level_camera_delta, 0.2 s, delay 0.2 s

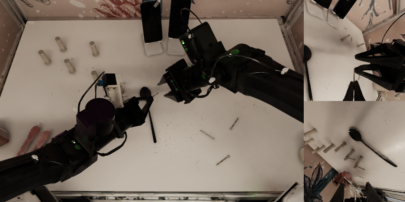R 33 541 308, -56 80 19, 50 52 -69, 34. L -12 536 269, 66 31 69, 56 -81 -18, 2. Camera 700, -1 90 44, 100 1 0

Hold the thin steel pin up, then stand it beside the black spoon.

R572525543537460497501 L500500500500500500498
